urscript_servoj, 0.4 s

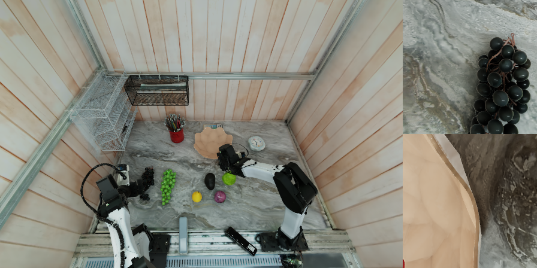R joints 35 108 63 -1 13 103, 411 -54 68, 67 21 -71, -68 -22 -70, 47. L joints 34 47 31 -33 19 19, 235 394 135, 70 7 -71, 12 -99 2, 91. Camera -91 66 910, 63 -1 -78, -2 -100 0
servoj([0.6079, 1.8872, 1.0941, -0.0206, 0.2268, 1.7922]) # right
rq_move(126) # right
servoj([0.5952, 0.8126, 0.5408, -0.5813, 0.3390, 0.3371]) # left
rq_move(5) # left

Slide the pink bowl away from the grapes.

servoj([0.5924, 1.9416, 1.1221, -0.0064, 0.2093, 1.7932]) # right
rq_move(128) # right
servoj([0.5937, 0.8227, 0.5947, -0.6020, 0.3021, 0.2977]) # left
rq_move(4) # left
